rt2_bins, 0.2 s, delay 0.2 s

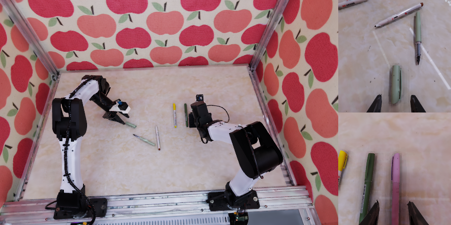R 385 -201 47, 71 -1 -70, -1 -100 0, 38. L 386 150 44, -32 -63 -70, -90 43 3, 36. Camera -137 -44 913, 53 -2 -84, -5 -100 -1

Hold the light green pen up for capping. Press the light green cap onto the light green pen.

0 106 170 124 128 129 177 178 128 128 128 128 128 128 156
